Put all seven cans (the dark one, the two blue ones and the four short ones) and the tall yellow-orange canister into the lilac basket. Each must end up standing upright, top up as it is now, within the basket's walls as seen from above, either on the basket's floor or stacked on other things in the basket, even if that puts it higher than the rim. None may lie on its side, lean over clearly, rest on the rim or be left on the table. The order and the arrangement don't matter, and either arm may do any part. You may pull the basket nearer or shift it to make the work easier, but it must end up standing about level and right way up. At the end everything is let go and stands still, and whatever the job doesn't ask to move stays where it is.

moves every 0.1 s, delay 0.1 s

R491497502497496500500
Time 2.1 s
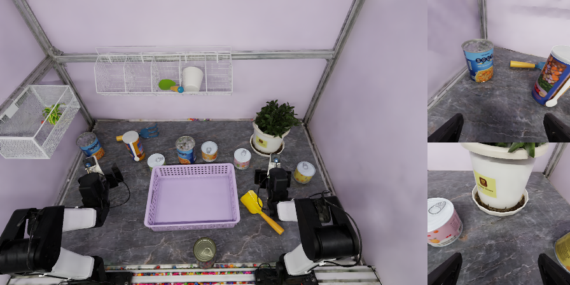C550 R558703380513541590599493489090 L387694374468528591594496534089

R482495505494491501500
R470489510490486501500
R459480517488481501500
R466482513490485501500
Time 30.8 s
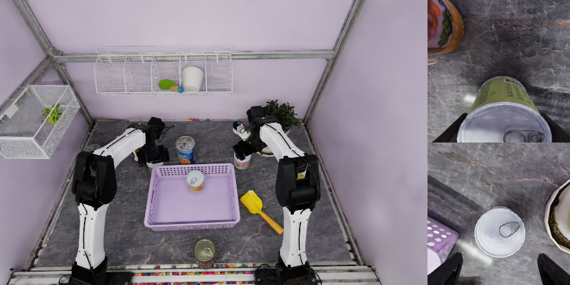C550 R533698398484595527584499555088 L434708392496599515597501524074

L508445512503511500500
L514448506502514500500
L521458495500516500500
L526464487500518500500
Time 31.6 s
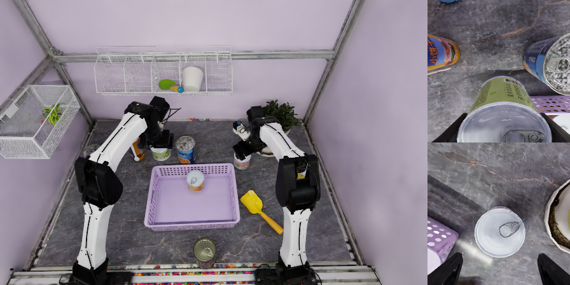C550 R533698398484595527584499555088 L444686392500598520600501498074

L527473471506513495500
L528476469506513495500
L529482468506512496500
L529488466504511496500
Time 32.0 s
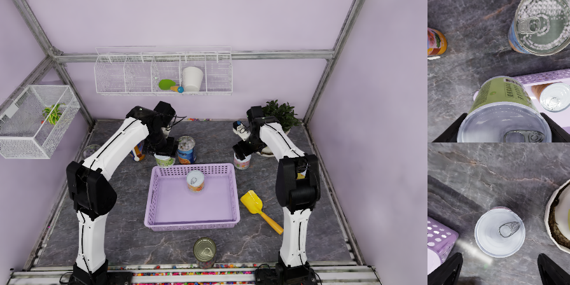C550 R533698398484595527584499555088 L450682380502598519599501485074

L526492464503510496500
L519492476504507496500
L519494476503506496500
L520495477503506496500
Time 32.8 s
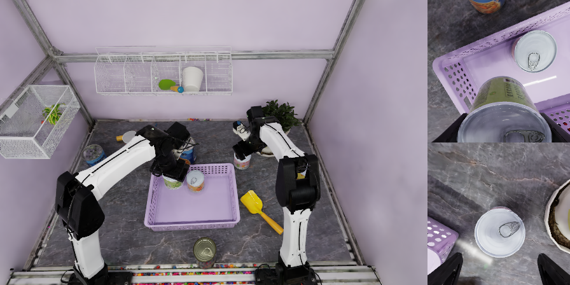C550 R533698398484595527584499555088 L460685359502599513594502467074

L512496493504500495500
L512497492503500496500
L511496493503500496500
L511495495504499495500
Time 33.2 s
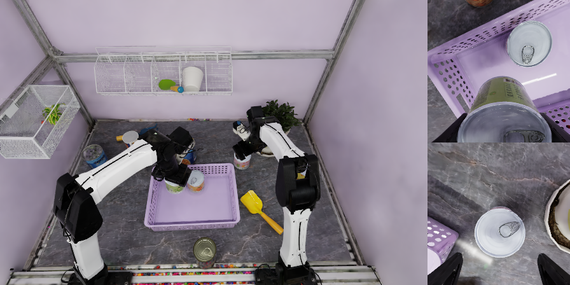C550 R533698398484595527584499555088 L462687356503599513594502465074

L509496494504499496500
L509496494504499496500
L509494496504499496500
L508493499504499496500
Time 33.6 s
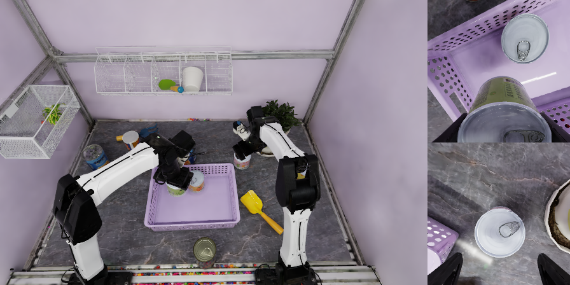C550 R533698398484595527584499555088 L464689354503599512594502465074

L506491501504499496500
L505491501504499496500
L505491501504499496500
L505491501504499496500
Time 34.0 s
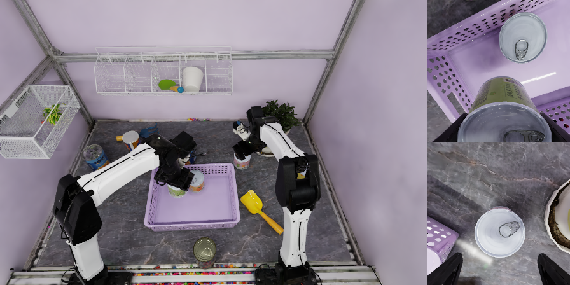C550 R533698398484595527584499555088 L464689354503599513594502465074

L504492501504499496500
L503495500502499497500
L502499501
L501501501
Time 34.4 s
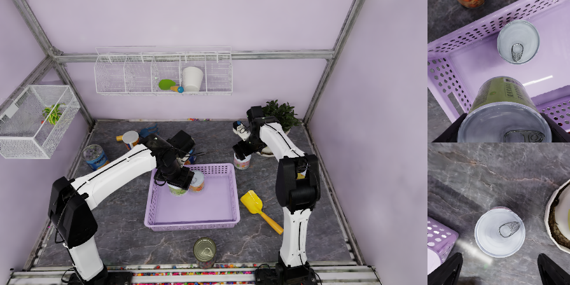C550 R533698398484595527584499555088 L465686354506599516594500466074

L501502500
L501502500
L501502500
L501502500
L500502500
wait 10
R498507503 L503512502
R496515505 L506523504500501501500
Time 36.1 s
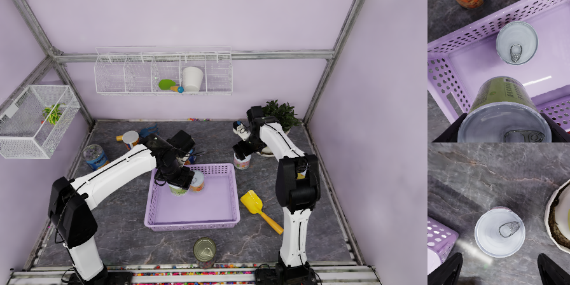C550 R533698398484595527584499555088 L466686354507598516594499466074

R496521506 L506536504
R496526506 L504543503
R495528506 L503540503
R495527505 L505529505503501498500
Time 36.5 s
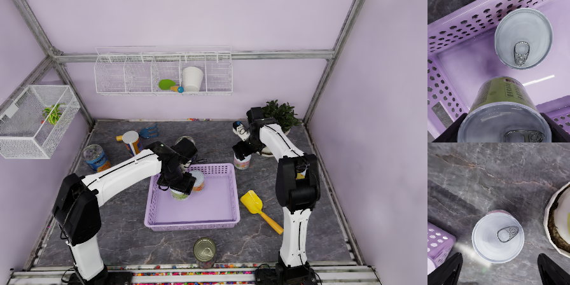C550 R532700399484594529584498555088 L466698353505599513594500466074

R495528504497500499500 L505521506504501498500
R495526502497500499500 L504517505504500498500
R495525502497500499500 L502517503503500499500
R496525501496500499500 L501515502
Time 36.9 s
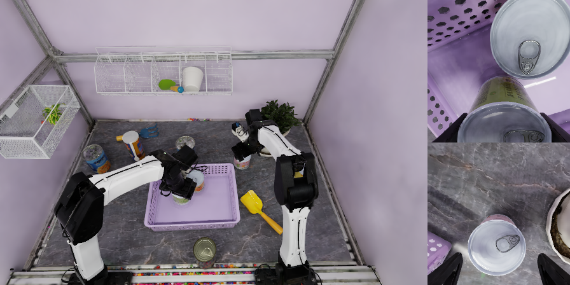C550 R532704401484594529583497555088 L466705354506599514594499466074

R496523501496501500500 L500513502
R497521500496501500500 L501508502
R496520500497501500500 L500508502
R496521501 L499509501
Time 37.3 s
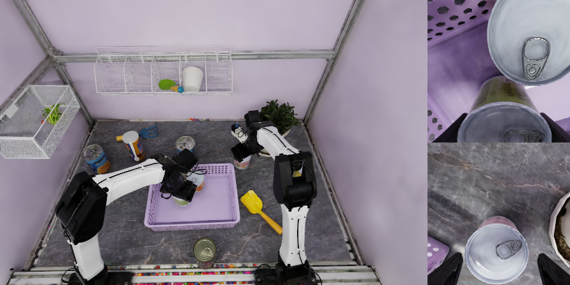C550 R531706401484594529584497555088 L466709354507599515594499466074

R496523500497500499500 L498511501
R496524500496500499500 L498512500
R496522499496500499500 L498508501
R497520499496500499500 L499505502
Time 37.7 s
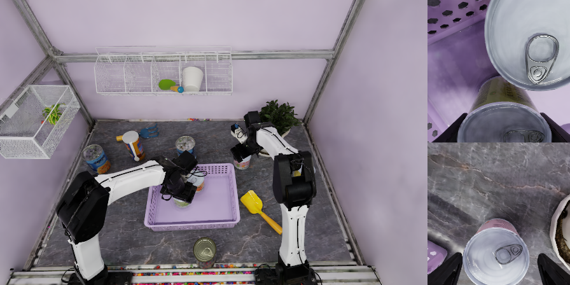C550 R531707402484594530584497555088 L466712353507599515594499466074

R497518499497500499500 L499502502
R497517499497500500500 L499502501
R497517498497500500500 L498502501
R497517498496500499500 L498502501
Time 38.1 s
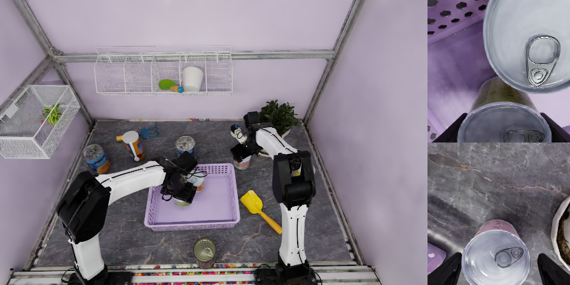C550 R531708402484594530584497555088 L466712354507599515594499466074

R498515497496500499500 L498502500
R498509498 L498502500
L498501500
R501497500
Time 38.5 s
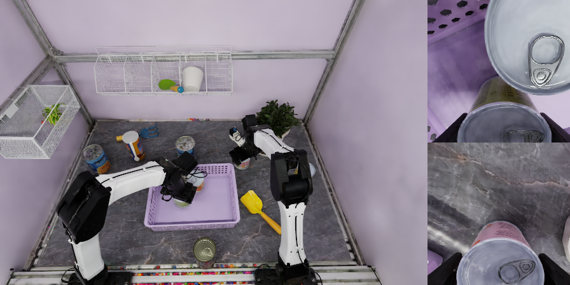C550 R530713401484595526583499555088 L466712354506599516594499466074

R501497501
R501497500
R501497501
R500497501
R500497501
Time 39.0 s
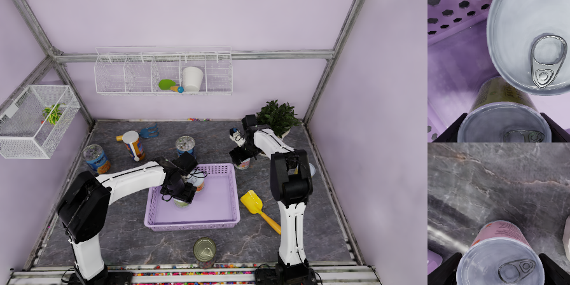C550 R530713401485595526583499555088 L466712354506599516594500466074

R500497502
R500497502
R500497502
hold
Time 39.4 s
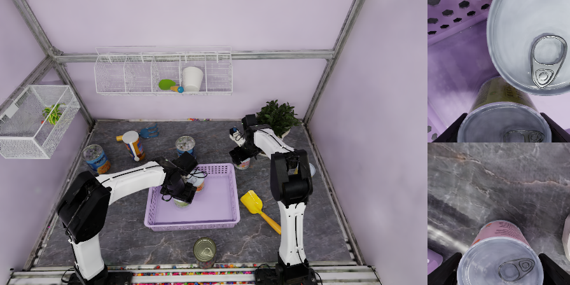C550 R530712401485595526583498555088 L466712354506599516594500466074

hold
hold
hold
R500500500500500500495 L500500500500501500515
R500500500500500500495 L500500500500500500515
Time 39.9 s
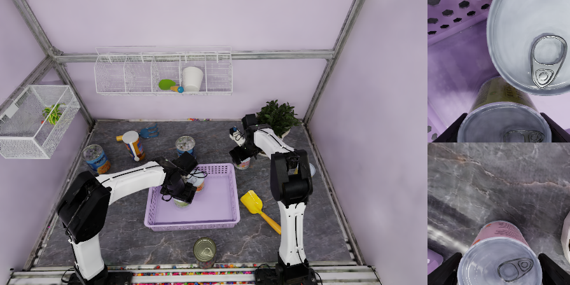C550 R530712402485595526583498555087 L466712354506599516594500466079

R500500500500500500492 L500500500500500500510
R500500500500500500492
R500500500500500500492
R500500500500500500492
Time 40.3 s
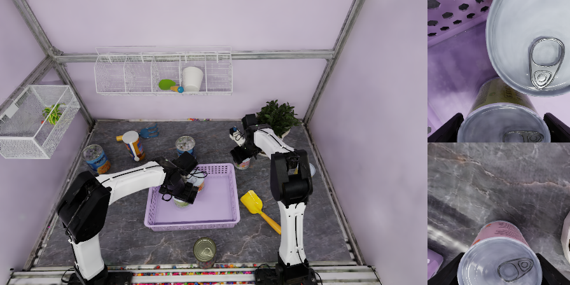C550 R530712402485595526583498555077 L466712354506598516594500466088

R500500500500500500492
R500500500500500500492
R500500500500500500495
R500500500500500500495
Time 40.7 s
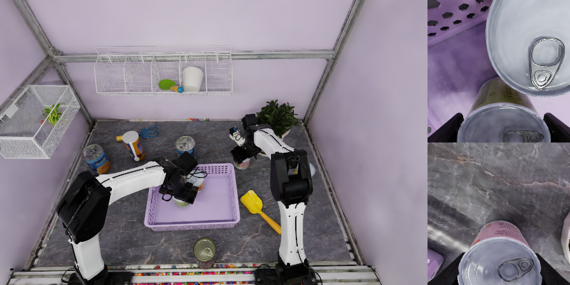C550 R530712402485595526583498555074 L466712354506598516594500466088

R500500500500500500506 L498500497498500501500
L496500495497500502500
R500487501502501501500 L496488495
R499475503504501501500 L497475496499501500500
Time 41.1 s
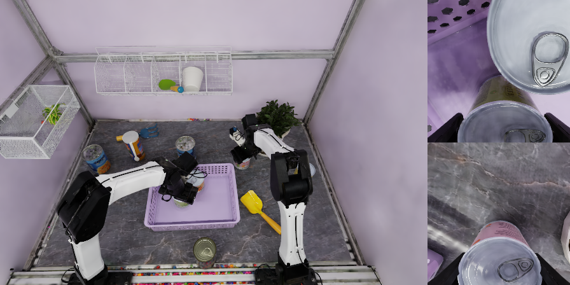C550 R530712402485595526584498555074 L465713353505599514594501466088

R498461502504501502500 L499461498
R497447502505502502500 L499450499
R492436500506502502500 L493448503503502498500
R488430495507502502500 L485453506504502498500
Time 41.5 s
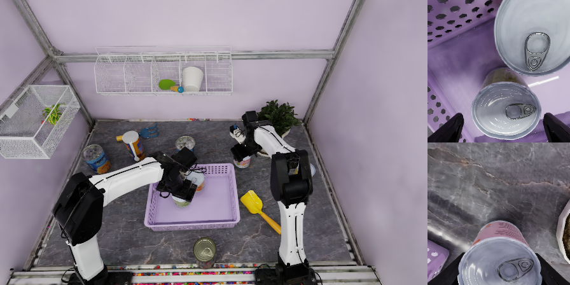C550 R530707402485596525584499554074 L465704353505599515594501465088

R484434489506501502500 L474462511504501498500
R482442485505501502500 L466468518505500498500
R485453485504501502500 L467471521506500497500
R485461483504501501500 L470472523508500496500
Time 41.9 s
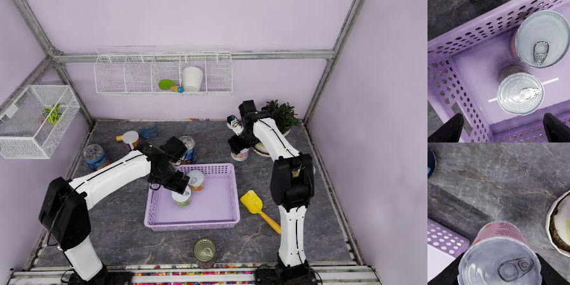C550 R525691399484595528585498553074 L456693357506598519594501466088

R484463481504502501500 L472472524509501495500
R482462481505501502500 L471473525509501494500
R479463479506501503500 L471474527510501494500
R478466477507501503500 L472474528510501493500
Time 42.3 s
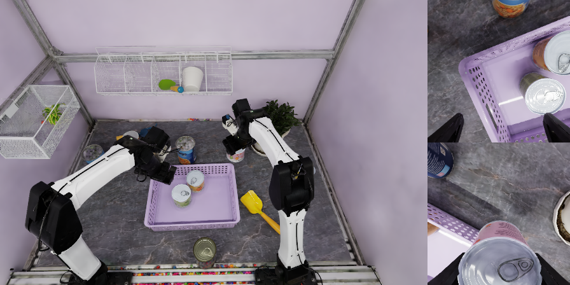C550 R519686393484595527585499553074 L444688364507596526595502468088

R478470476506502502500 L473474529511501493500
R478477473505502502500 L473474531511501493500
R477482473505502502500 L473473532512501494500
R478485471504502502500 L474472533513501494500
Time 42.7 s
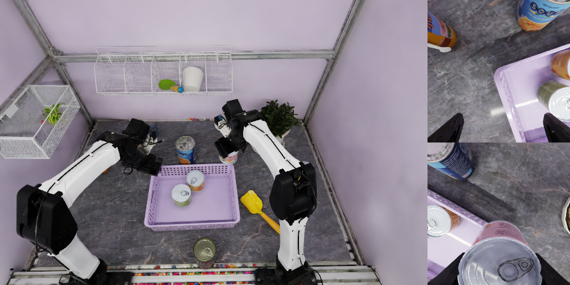C550 R512681386484594529584498554074 L434685370508595531596501471088

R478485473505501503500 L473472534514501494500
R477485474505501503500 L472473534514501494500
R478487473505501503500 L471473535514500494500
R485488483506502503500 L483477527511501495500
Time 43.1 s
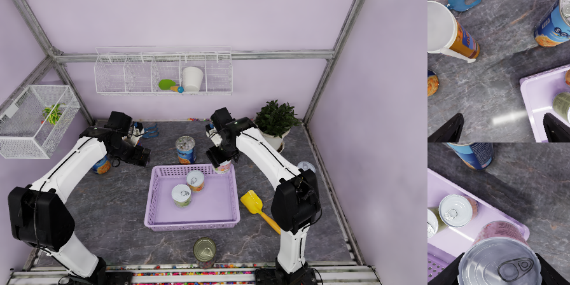C550 R504681375484595527584499555074 L423681378509592539597501474088

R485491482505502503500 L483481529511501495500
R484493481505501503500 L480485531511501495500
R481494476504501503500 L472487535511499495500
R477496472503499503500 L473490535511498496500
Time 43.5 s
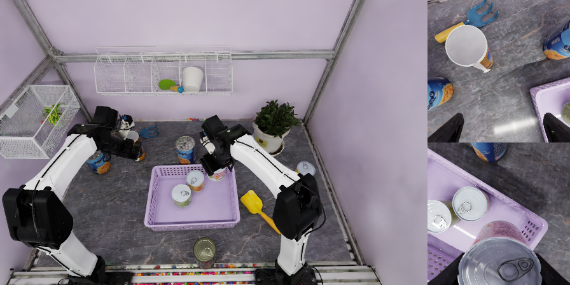C550 R498682366485596525583499556074 L413677385510588546597501477088

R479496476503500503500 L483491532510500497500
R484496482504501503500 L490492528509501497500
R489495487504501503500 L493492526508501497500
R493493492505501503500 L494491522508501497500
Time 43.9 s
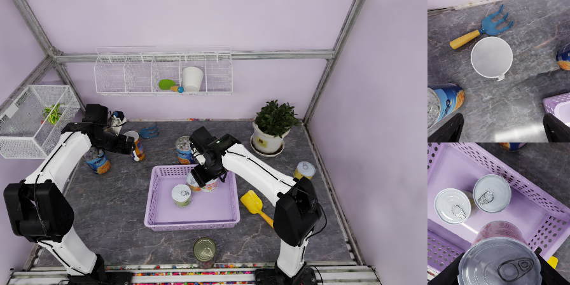C550 R492685357485596522582500558074 L407678391509586550598501480088

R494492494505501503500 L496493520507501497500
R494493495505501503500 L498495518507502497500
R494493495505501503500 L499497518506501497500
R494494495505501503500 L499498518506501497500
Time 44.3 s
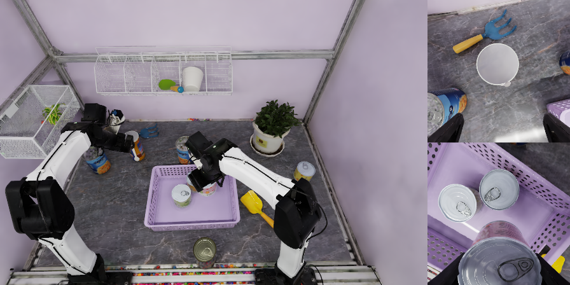C550 R491686355485596522582500558074 L406678393509585551598501480088

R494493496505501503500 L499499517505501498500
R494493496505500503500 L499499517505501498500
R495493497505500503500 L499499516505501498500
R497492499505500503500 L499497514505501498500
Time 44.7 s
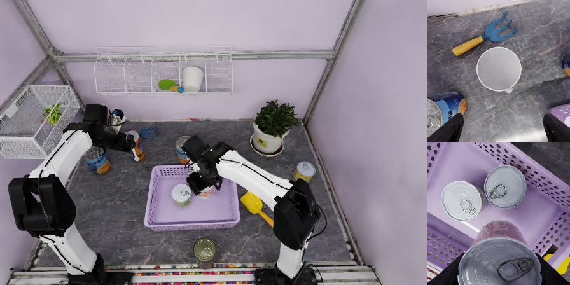C550 R489687353485597522582499558074 L406680395510585552598501480088

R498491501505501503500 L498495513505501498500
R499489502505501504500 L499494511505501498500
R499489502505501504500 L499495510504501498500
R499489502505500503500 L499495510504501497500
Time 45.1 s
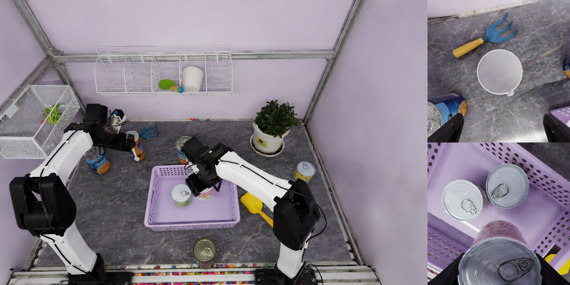C550 R489688352486597522582499557074 L406680396510584553598502480088

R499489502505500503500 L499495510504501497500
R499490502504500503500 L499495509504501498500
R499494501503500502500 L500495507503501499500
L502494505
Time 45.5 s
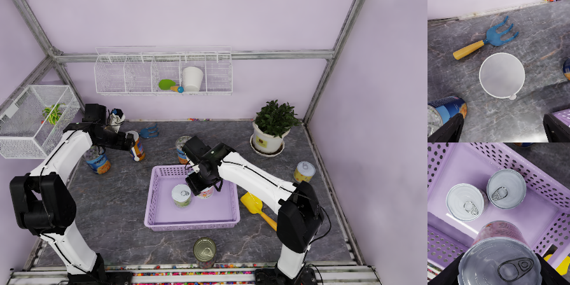C550 R489685352483595525582499557074 L405680398511583554598500479088

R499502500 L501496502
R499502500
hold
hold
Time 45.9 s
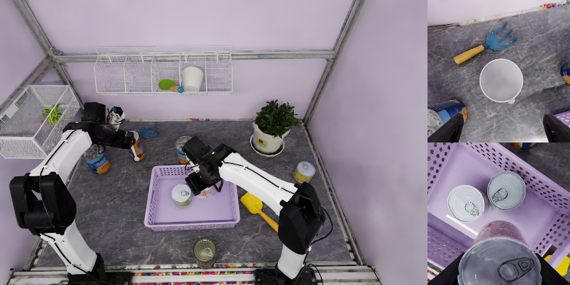C550 R488685352483595526582499557074 L406679399512582556598500479088

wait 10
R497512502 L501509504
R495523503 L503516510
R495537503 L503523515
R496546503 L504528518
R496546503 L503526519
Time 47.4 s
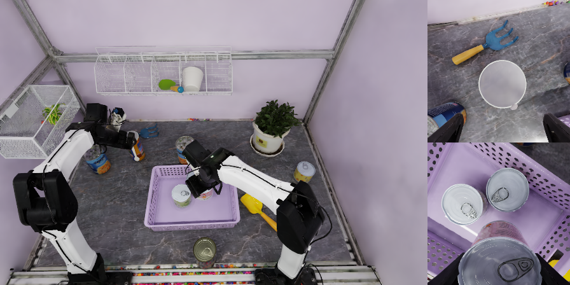C550 R489694352484595525582499557074 L405684402512583555598500479088

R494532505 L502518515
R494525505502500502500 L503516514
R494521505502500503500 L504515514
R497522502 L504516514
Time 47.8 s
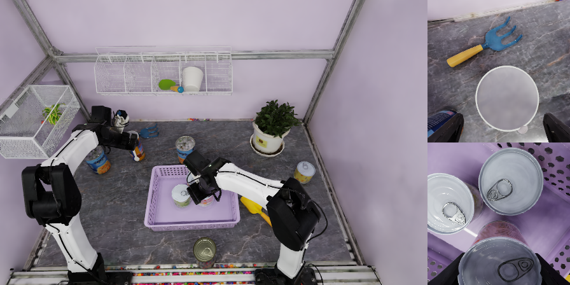C550 R488702352484595525582498557074 L405689405512583555598500479088

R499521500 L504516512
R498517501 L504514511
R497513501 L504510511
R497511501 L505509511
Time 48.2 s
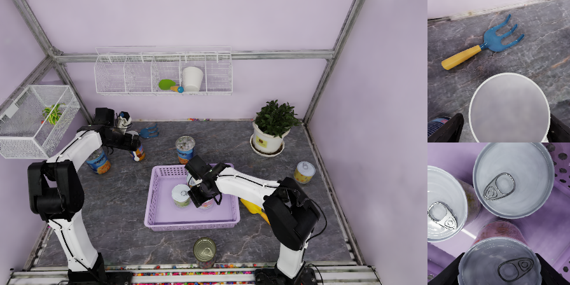C550 R489708352483595526582499557074 L406694408512583555598500478088

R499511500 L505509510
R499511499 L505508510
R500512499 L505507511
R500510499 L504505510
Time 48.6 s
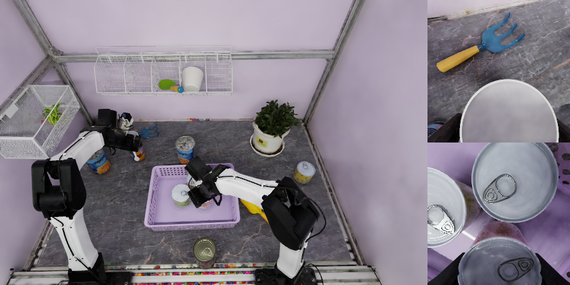C550 R488709353483595527582499557074 L406696409512583554597500478088

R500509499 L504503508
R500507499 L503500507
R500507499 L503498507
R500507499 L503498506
